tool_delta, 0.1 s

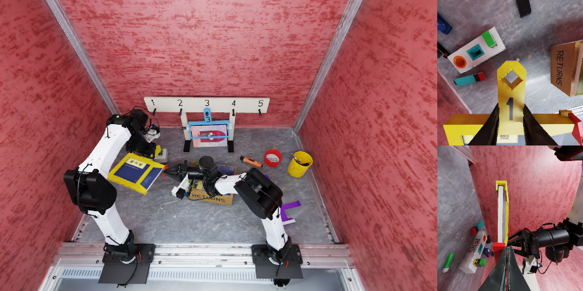R -218 671 399, -100 -4 2, 4 -100 4, 0. L -317 680 493, 5 99 13, 93 0 -37, 34. Camera 881, 0 77 63, 100 0 0

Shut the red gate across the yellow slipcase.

R497487514503499503500 L500500500500500500466
